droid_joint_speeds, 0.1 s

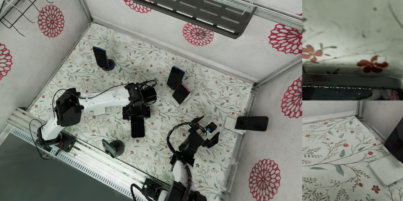R joints -1 91 21 49 24 5, 378 -374 112, 86 -41 -29, -41 -91 5, 93. L joints -44 138 110 -69 17 -74, 277 -31 20, -27 -13 -95, 50 -87 -2, 92. Camera 161 -170 853, 27 13 -95, 43 -90 0

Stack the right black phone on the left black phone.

[0.00, 0.04, 0.48, -0.70, 0.34, 0.29, 0.00, -0.02, -0.14, 0.29, -0.35, -0.07, 0.01, 0.00]
